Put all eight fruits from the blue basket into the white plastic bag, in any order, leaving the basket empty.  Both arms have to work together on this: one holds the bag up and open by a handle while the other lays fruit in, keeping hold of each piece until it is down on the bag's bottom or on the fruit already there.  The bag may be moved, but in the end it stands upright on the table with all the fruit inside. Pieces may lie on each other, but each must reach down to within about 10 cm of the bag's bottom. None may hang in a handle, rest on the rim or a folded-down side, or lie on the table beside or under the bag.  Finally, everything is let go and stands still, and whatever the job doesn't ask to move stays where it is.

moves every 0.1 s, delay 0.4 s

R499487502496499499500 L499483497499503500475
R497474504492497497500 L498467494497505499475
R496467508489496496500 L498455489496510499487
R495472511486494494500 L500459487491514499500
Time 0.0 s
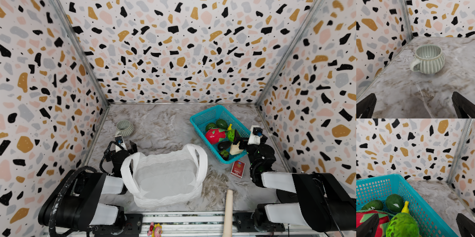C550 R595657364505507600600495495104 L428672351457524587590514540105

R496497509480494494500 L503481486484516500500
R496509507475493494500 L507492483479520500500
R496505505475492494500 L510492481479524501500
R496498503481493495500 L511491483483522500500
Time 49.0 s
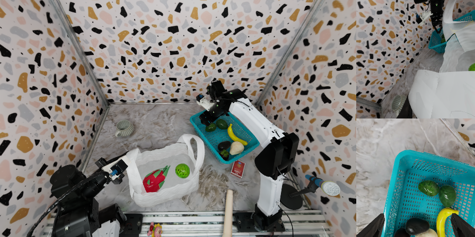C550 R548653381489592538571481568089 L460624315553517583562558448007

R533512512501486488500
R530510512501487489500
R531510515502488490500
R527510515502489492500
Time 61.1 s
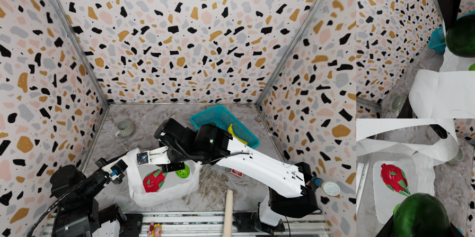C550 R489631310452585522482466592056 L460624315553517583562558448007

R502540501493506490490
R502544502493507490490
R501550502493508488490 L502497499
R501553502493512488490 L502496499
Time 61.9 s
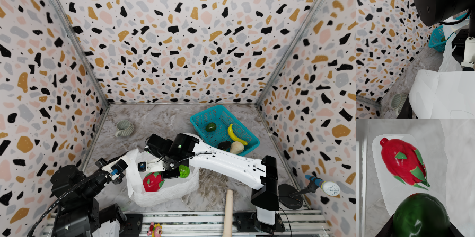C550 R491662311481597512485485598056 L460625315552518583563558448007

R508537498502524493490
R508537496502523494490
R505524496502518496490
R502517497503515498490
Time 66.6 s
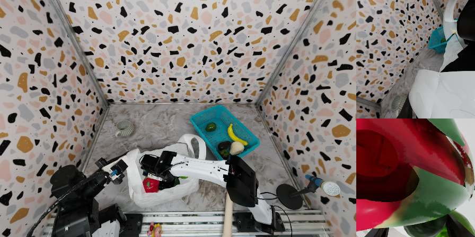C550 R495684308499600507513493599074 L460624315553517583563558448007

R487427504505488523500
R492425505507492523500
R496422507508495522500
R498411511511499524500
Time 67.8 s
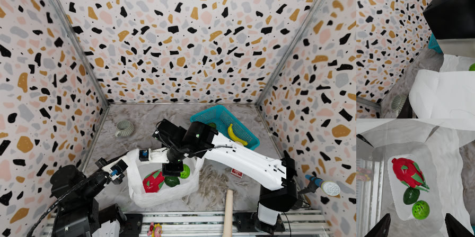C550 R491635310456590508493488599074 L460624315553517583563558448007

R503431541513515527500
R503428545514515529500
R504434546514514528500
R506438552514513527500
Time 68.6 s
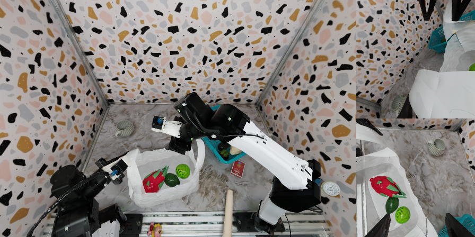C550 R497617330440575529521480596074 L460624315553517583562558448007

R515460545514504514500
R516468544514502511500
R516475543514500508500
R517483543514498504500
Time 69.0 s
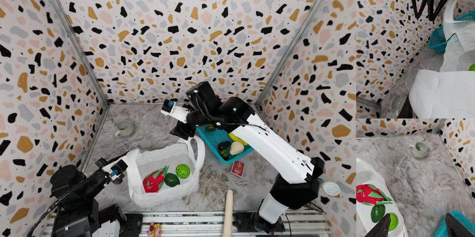C550 R502614344438569537533480592074 L460624315553517583562558448007

R518488542514497501500
R519489539514496500500
R521490535514494498500
R524491532513493497500
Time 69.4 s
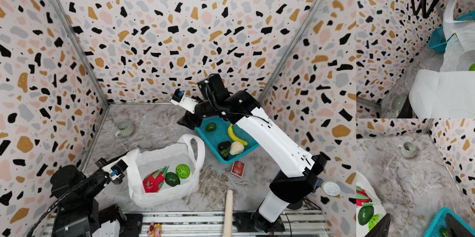C550 R510616355439568540535478591074 L460624315553517583562558448007

R525492530513493496500
R526495527513491494500
R527498525513490493500
R527499524512490493500
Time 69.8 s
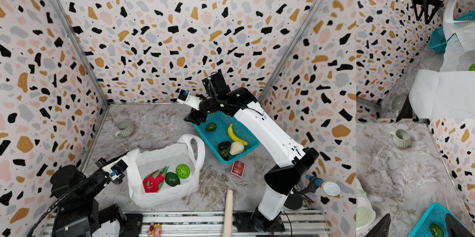C550 R517624364443573539530475592074 L460624315553517583562558448007

R528502523512489492500
R528504523511488491500
R528505522511488491500
R529507522510487490500
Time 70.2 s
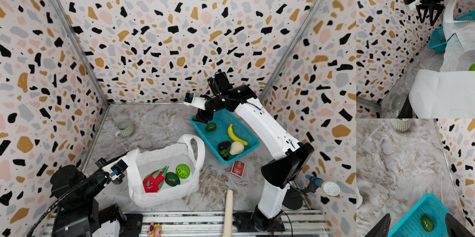C550 R526631370449579535519471594074 L460624315553517583562558448007

R530507521511487490500
R530507522511487490500
R532509522511487489500
R534513523510487488500
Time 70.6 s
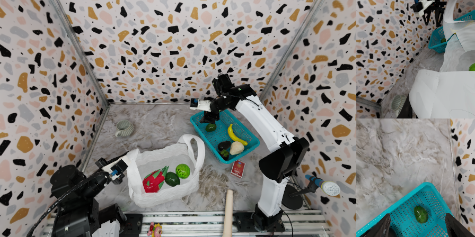C550 R536641374456585530506470595074 L460624315553517583562558448007

R534515523509488487500
R535517524508488488500
R535516524508488488500
R534515525509489489500
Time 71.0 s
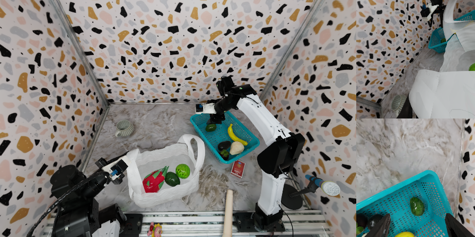C550 R544649378462589525490469595074 L460624315553517583562558448007

R532512526510490490500
R528509525510492492500
R524508525509493494500
R521507524509495495500
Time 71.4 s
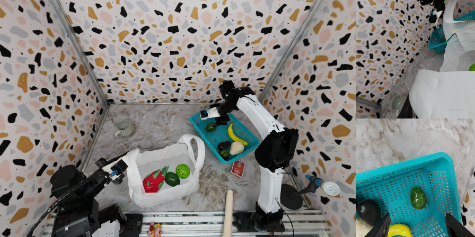C550 R554660381470594519475474593074 L460624314553517583562558448007

R516501521509496496500
R514497521510498497500
R512495520510499498500
R513497520509500499500
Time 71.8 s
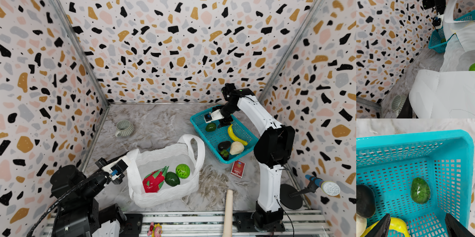C550 R560667384475595516466476591074 L460624314553517583562558448007

R513500519508500499500
R513500519507500499500
R512500518507500499500
R511498518508500499500
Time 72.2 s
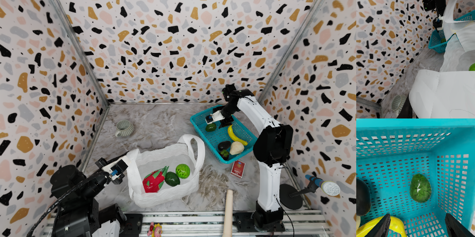C550 R562669386476595517463474590074 L460624314553517583562558448007

R510494518509500499500
R509492517509501499500
R509491515508501499500
R509491514507501499500
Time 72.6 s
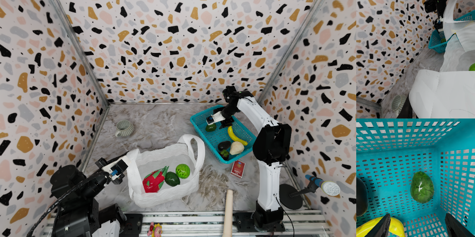C550 R564672387477596516463476589074 L460624314553517583562558448007

R509491514507501500500
R509491514507501500500
R508491513507501500500
R504492509506501500500
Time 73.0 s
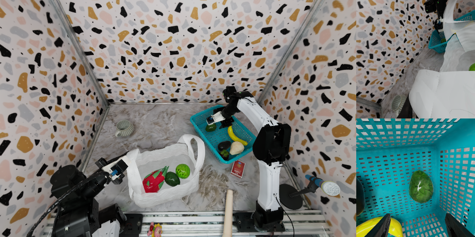C550 R564673387477596517462475589074 L460624314553517583562558448007

R500493505504500500500
R499493502
R499493500
R499494499
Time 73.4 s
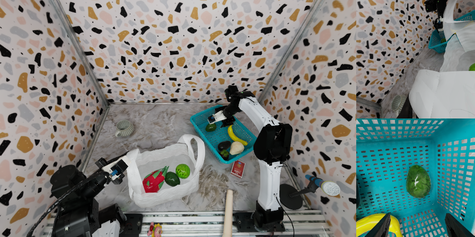C550 R566672390477595521463471588074 L460624314553517583562558448007

R499494499
R499494499
R499494499
R499494499
R499496499
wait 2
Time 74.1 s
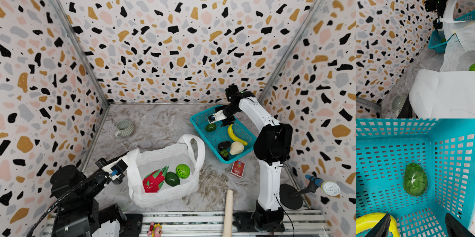C550 R566672391477595523463470588074 L460624314553517583562558448007

hold
hold
R497514501499499500505
R494528503499497500505
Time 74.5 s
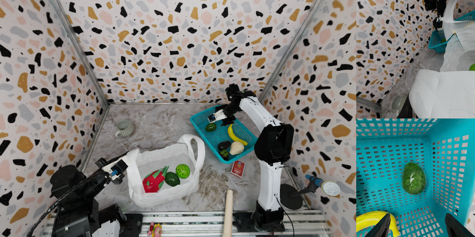C550 R566670391477594524463469588074 L460624315553517583562558448007

R491539506496496499500
R489543510494496499500
R489538510494497499500
R490539508494498499500
R492534504494498499500
R493527505496499499500
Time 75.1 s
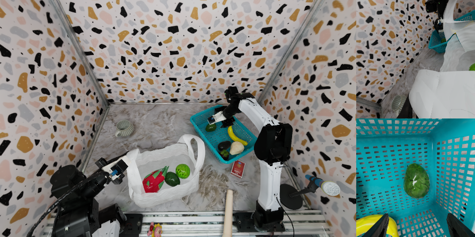C550 R566676392477595522461471587078 L460624315553517583562558448007

R493528504496499499500
R494529502496499499500
R494528504497499499500
R495527504
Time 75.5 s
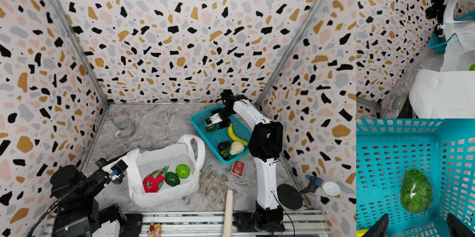C550 R564683394477596518460474588078 L460624314553517583562558448007

R495526504
R495525504
R495527502
R495530501497500499500
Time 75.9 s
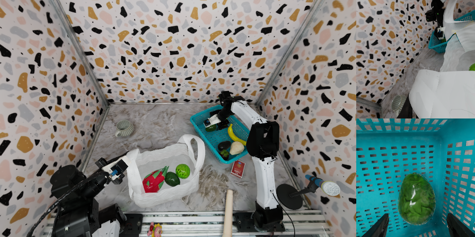C550 R563687394478596517459475588078 L460624314553517583562558448007

R496528500496500499500
R497526498496500499500
R498525497495500499500
R498522498496500499500
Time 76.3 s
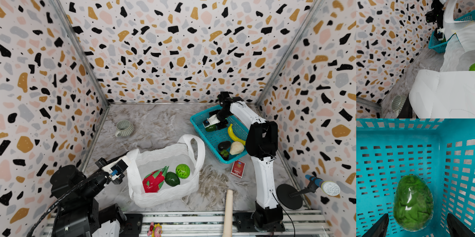C550 R562688396477596518459473587078 L460624314553517583562558448007

R498522497496500499500
R498522497496500499500
R498519497496500500500
R499513498
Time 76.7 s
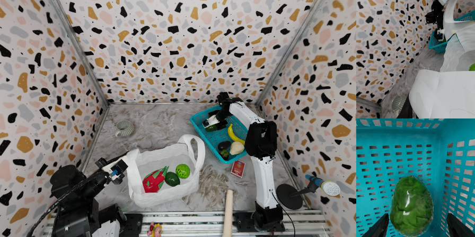C550 R561689396477596518458474587078 L460624314553517583562558448007

R499504499
hold
R499497501
R499498501
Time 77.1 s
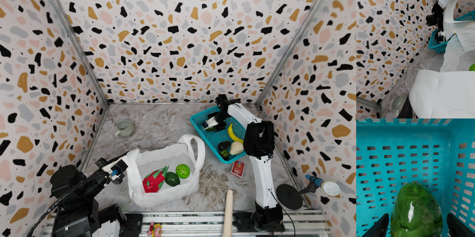C550 R561695395478596515458477588078 L460624314553517583562558448007

R499498501
R499498501
R499498501
R499498501
R499498501
R500498501
R500498500
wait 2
R501500500500500500492
R501501500500500500492
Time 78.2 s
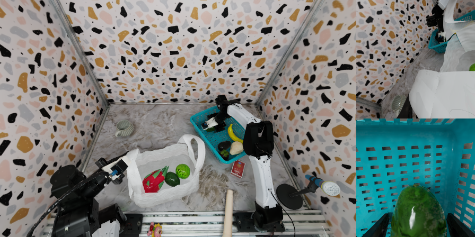C550 R561695395478596515458477588078 L460624314553517583562558448007

R501501500500500500484
R501501500500500500484
R501501500500500499484
R501501500500500499484
R502485497501501499484
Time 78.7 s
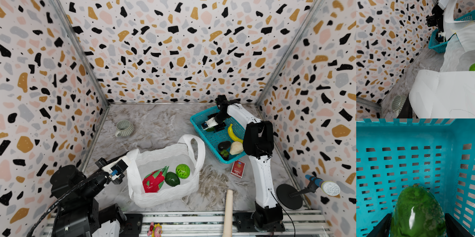C550 R561695395478596515458477588066 L460624314553517583562558448007

R504468494502501499484
R503447490505502499484
R502426488508503499492
R499413486511505499492
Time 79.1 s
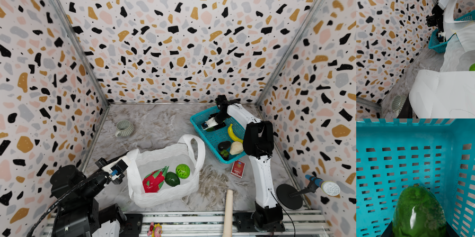C550 R561695395478596515458477588048 L460624314553517583562558448007

R497414483512507498492
R494422480511509499490
R494429479510511499490
R492434478510514502490
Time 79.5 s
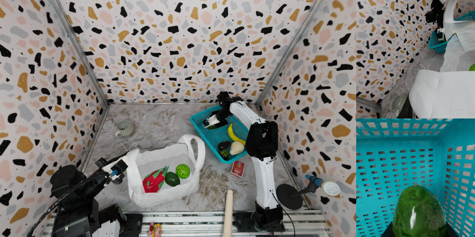C550 R561679394477595521461472587048 L460624314553517583562558448007

R489434477510516504490
R483435473510517508490
R477436471509518511490
R472442467507517514490
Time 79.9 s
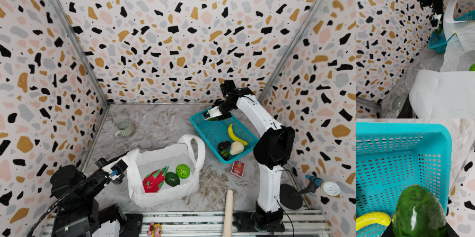C550 R557656389478592534468461586048 L460624314553517583562558448007

R468446466505517516490
R466452465502517518490
R464455464500517520490
R467459467499516520490
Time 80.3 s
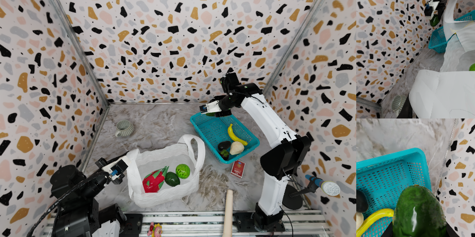C550 R548637380475586545483451585048 L460624314553517583562558448007

R471460471500514519490
R474460474501513518490
R475460475501513518490
R474460474500512518490
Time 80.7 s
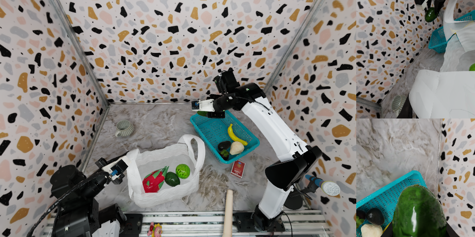C550 R535627368466582546502452587048 L460624314553517583562558448007

R474460473500512519490
R475462472499512519490
R475463471498512519490
R475463472498512519490
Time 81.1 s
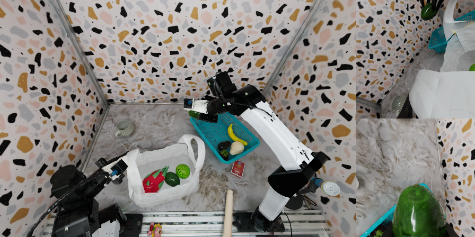C550 R525621359459579546516457589048 L460624314553517583562558448007

R475465471497513520490
R477466470496514520490
R479466471496514520490
R480469471495514520490
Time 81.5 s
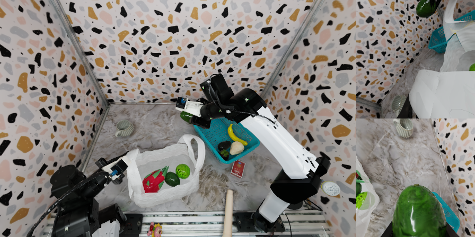C550 R515615349452576544528466590048 L460624314553517583562558448007

R480473471493515520490
R483477475494514518490
R484481473492515518490
R485483472490517518490
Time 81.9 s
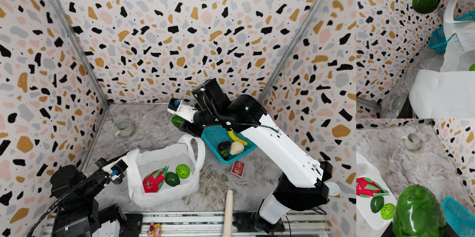C550 R507611337445573541540480590048 L460624314553517583562558448007

R488483477492515516490
R489484476491516516490
R491488474489517515490
R493489479491515514490
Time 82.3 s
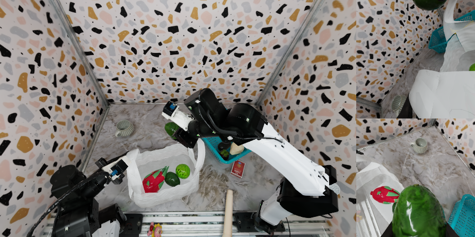C550 R501611325442573537550495586048 L460624314553517583562558448007

R493493477489516513490
R495497476487518512490
R496494483491516511490
R496501480489516508490
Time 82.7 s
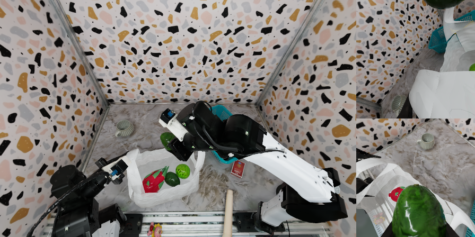C550 R497612314441574533559511580048 L460624314553517583562558448007

R498506481487518506490
R500504486491516505490
R500514487489516501490
R500523490488518498490
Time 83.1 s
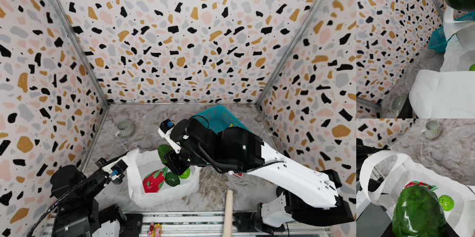C550 R496616305443576529568524570048 L460624314553517583562558448007

R500519495491514498490
R496529500491513492490
R494535505490513487490
R491539511490511484490
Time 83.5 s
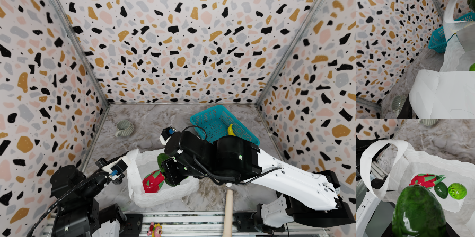C550 R496620299446580526576533556048 L460624314553517583562558448007

R490539515490508482490
R495528514493505486490
R499528512494503489490
R503532506495501490490
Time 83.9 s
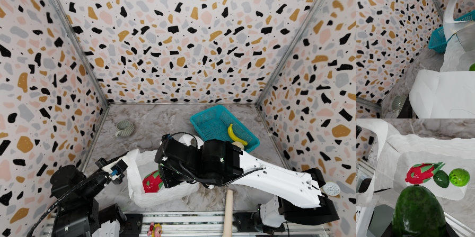C550 R493632298461590521586528543048 L460624314553517583562558448007

R501537505495500490490
R501546503495500490490
R501551502495500490490
R500550501495500492490
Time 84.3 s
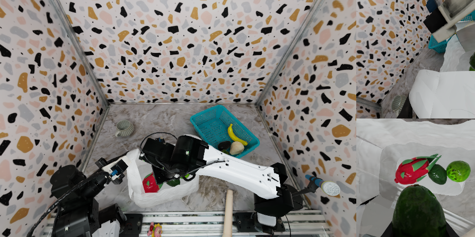C550 R491642301475596514591519538048 L460624314553517583562558448007

R496546502497500495490
R495546502497500496490
R496547502497500496490
R496548501497501496490
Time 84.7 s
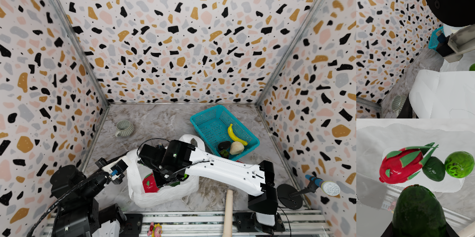C550 R493657299487599506593510536048 L460624314553517583562558448007

R496549500498501496490
R497546499498501496490
R497531501
R498525501
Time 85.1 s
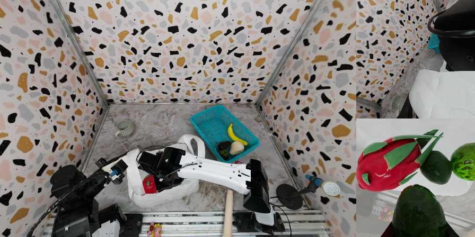C550 R494671299494600501593506536048 L460624314553517583562558448007

R498523501500500499490
R500525500
R500523501
R502520501
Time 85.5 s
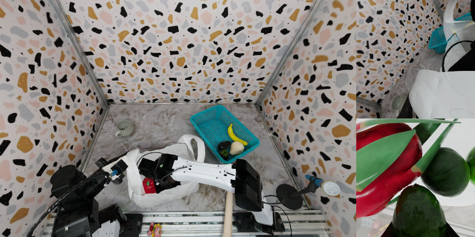C550 R493682298497600498594503535048 L460624314553517583562558448007

R502518502
R502517502501500498490
R503517502
R503517502501500497490
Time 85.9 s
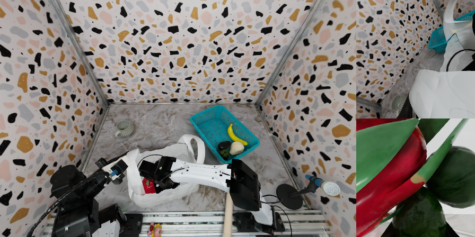C550 R493687297497600497594504535048 L460624314553517583562558448007

R504517502501501497490
R504516502
R505512502
R505510502
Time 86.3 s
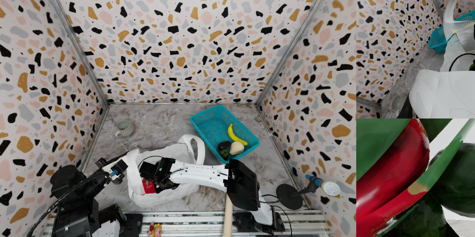C550 R493690297497600496594504535048 L460624314553517583562558448007

R504508502
R504508502
R504508502
R504508502
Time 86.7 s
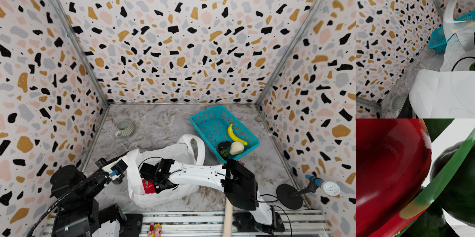C550 R493692297498600496594503534048 L460624314553517583562558448007

R504507502
R504505502
R504504502
R504504501
R504503501
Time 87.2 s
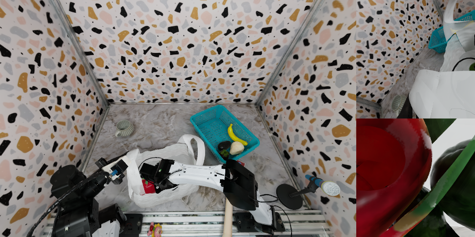C550 R493693297498600496594503534048 L460624314553517583562558448007

R504503501
R504503501
R504503501
R503503500
R503502500
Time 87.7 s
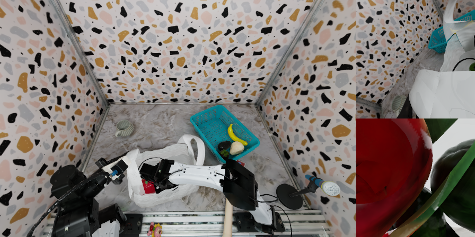C550 R493693298498600497594503534048 L460624314553517583562559448007

R502502500
R502502500
R502502500
R502502500
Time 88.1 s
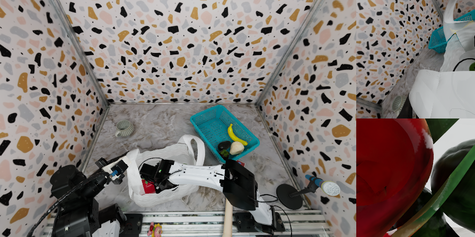C550 R493694298498600498594502534048 L460624314554517583562559448007

R502502500
R502502499
R502502499
R502502499
R502502499
R502502499
R502501499
R501501500500500500520
R500500500500500500520
R499487501500500501514
R494468502501500504500
R494445505504500507500
R493426509507500510500
